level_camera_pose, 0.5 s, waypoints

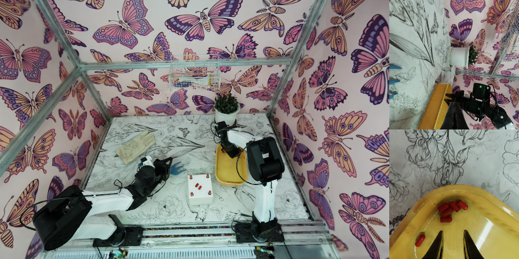R 206 823 526, 35 92 19, 51 -2 -86, 25. L -131 722 428, 44 22 87, 10 -97 20, 0. Camera 874, -1 76 65, 100 2 0
R551706382535592519551498414025 L467680357544522587510403520000

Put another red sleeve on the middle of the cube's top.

R552710382533592519552499415025 L467680357544522587510402520000
